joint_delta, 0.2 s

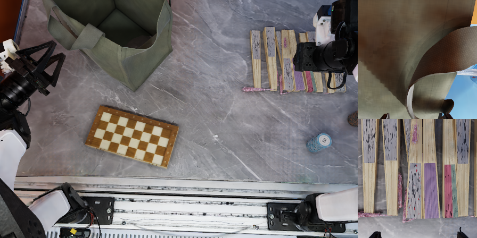R joints 2 93 79 -51 0 1, 385 -295 153, 42 0 -91, 0 -100 0, 64. L joints 30 72 31 40 66 -90, 340 319 239, 81 -59 -1, 2 2 100, 47. Camera -2 22 817, 31 2 -95, 3 -100 -1

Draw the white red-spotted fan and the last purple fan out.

R500500500500500500499 L524477494469535517501
